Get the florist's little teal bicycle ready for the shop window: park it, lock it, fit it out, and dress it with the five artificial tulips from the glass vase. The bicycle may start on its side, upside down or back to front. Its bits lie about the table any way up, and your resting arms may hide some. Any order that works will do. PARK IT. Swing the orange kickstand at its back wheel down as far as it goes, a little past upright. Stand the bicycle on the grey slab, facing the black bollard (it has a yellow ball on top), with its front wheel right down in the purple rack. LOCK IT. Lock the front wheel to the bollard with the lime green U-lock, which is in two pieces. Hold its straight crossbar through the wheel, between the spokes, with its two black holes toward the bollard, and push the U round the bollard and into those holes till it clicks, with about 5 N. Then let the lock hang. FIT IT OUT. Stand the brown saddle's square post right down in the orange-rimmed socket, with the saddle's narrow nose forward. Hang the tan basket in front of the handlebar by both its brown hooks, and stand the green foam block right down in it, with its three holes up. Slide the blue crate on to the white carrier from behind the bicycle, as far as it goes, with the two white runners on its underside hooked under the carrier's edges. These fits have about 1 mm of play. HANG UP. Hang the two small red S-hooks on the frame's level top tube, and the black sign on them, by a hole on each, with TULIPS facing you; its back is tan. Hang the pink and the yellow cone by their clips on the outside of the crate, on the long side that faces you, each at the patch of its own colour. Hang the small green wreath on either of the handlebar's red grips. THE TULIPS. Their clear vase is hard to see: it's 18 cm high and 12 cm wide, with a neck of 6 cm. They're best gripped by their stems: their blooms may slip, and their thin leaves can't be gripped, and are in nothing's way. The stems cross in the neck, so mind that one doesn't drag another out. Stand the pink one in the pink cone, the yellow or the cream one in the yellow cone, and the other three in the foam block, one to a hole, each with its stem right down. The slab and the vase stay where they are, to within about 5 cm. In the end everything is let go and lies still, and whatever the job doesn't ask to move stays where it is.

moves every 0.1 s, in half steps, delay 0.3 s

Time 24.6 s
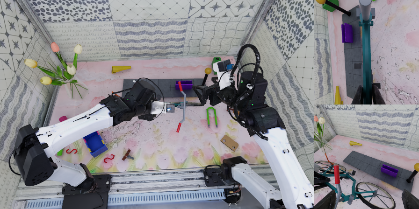C559 R545634355446538575584517552087 L500665349546573550496557418010

L507494490494504498490
L508494494496502496490
L512488501500502494490
L514486503502502492490
L514486505502500494490
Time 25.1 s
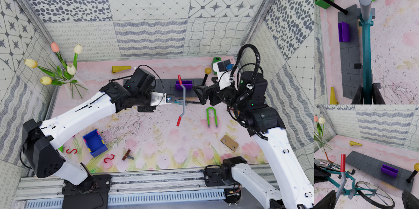C559 R545634355446538575584517552087 L500662351545579541496548413010

L510486507504500494490
L508486508504500494490
L506492506
L504494504
L504496502
